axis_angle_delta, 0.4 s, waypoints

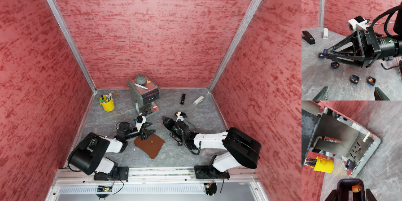R 304 -38 138, 84 45 -31, 1 -59 -81, 30. L 231 59 161, 33 -94 -8, -91 -34 23, 53. Camera -139 79 870, 64 -2 -77, -2 -100 1

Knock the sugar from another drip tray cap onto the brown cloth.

right position: -3.8 1.3 3.2; rotation: 0.95 0.32 0.05 20.1; gripper: 1.9
left position: 2.4 -5.2 0.5; rotation: -0.35 -0.81 0.47 5.1; gripper: 5.4
